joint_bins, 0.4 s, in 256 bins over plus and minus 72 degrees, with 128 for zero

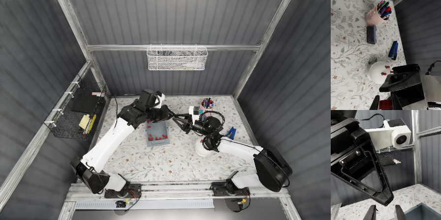R joints 34 80 40 56 -35 16, 278 6 320, 32 92 22, 94 -30 -13, 22. L joints -36 82 93 -50 22 -43, 283 29 336, 37 -72 -59, -22 -68 70, 18. Camera -139 62 887, 64 0 -77, -2 -100 -1

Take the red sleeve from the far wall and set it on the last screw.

130 130 131 127 130 127 59 128 128 128 128 128 128 34
